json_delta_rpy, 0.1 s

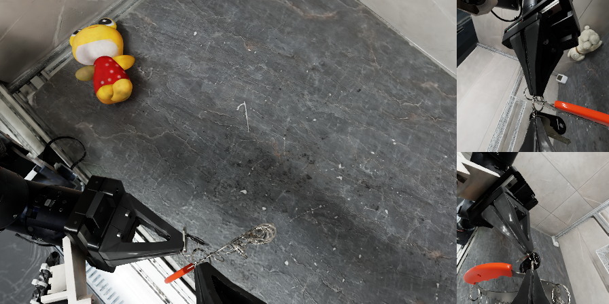R 113 -5 361, 24 94 -24, 78 -4 62, 1. L 109 48 351, 53 -85 5, -28 -23 -93, 2. Camera 145 -2 750, 19 18 -97, 70 -71 0

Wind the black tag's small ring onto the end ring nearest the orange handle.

{"right": {"position": {"x": -0.4, "y": 0.2, "z": 0.2}, "grip": 0.00}, "left": {"position": {"x": -0.9, "y": 0.0, "z": -0.2}, "grip": 0.00}}
